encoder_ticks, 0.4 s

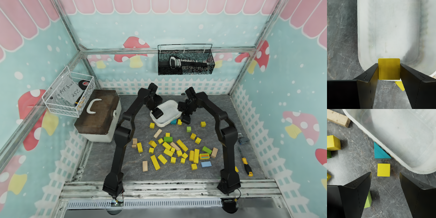R joints -29 126 110 -61 -18 -54, 437 -102 98, 11 36 -93, 97 -26 1, 43. L joints 34 134 128 -68 6 33, 476 98 110, 21 -20 -96, -82 -57 -6, 26. Camera -124 53 887, 62 -2 -78, -2 -100 1
1723,3481,3297,1358,1847,1429,43,2431,3576,3510,1269,2118,2428,26

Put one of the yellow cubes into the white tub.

1723,3486,3247,1410,1847,1435,43,2432,3608,3527,1281,2116,2433,15
